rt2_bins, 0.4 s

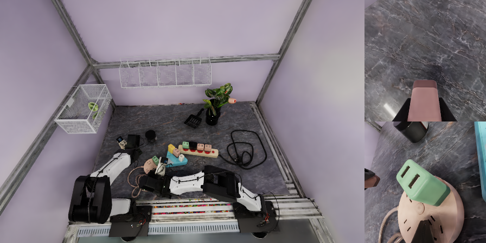R 207 207 42, 74 37 -56, -5 -81 -59, 0. L 303 350 68, 45 39 -80, 68 -73 2, 27. Camera -111 26 876, 62 1 -78, -3 -100 -3

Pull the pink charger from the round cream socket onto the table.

0 128 128 128 128 128 128 255 126 130 114 136 121 127 255
